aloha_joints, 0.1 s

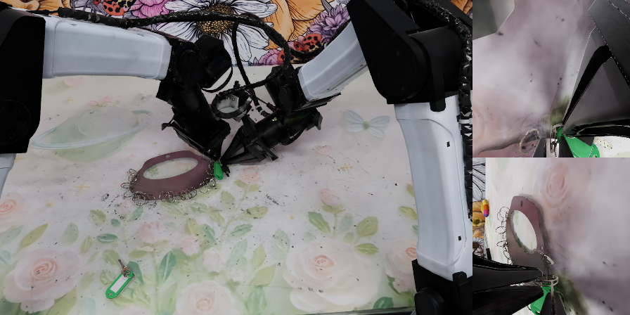R joints 18 127 74 -22 -57 6, 355 -40 18, -11 84 -53, 30 -48 -82, 2. L joints -39 128 99 -49 7 9, 360 -12 32, 10 -22 -97, -76 -65 7, 11. Camera -137 -39 512, 71 -3 -71, -6 -100 -2
[-0.683, 2.228, 1.733, -0.847, 0.123, 0.165, 0.12, 0.310, 2.208, 1.295, -0.384, -0.990, 0.112, 0.02]

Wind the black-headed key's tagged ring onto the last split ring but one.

[-0.686, 2.221, 1.721, -0.835, 0.118, 0.164, 0.01, 0.310, 2.208, 1.295, -0.384, -0.989, 0.112, 0.00]
